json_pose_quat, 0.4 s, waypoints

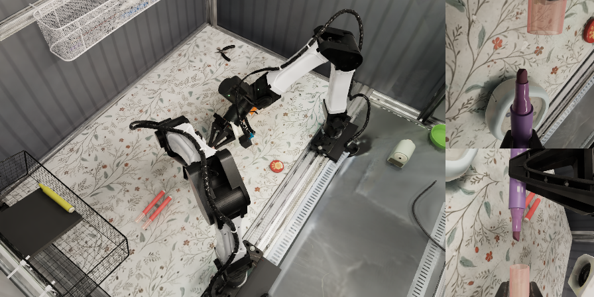R 271 40 118, 11 86 -50, 41 42 81, 14. L 209 124 115, -36 -33 -87, -61 -62 49, 14. Camera -95 497 998, 32 -44 -84, -81 -59 0
{"right": {"position": [0.271, 0.040, 0.118], "rotation": [0.057, -0.213, -0.841, -0.494], "gripper": 0.014}, "left": {"position": [0.209, 0.124, 0.115], "rotation": [0.229, 0.894, -0.368, -0.109], "gripper": 0.014}}

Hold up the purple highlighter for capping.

{"right": {"position": [0.272, 0.041, 0.119], "rotation": [0.055, -0.215, -0.840, -0.495], "gripper": 0.000}, "left": {"position": [0.207, 0.122, 0.120], "rotation": [0.235, 0.893, -0.369, -0.105], "gripper": 0.000}}
